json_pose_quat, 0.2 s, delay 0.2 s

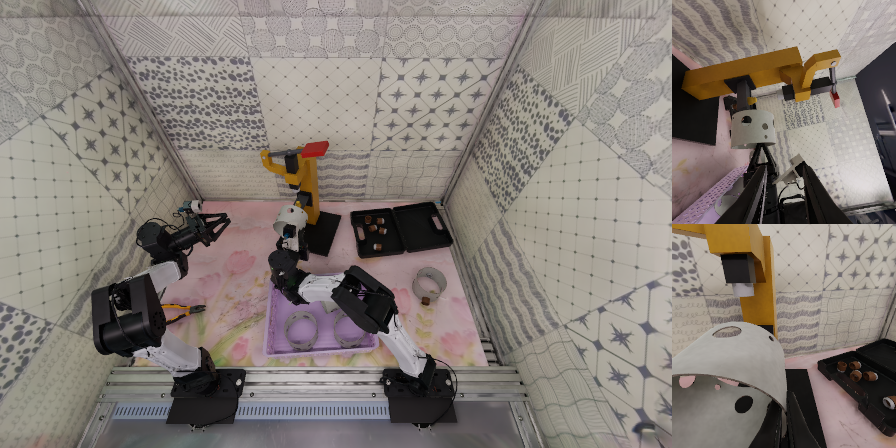R 411 52 202, 97 -26 1, -26 -97 -1, 5. L 399 284 280, 56 -83 7, -19 -5 98, 31. Camera -118 -60 895, 63 -1 -78, 0 -100 1
{"right": {"position": [0.411, 0.052, 0.202], "rotation": [0.090, 0.696, -0.095, 0.706], "gripper": 0.005}, "left": {"position": [0.399, 0.284, 0.280], "rotation": [0.675, 0.668, 0.137, 0.280], "gripper": 0.031}}

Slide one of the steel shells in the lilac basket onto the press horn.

{"right": {"position": [0.414, 0.056, 0.193], "rotation": [0.102, 0.700, -0.090, 0.701], "gripper": 0.000}, "left": {"rotation": [0.675, 0.668, 0.138, 0.280], "gripper": 0.032}}
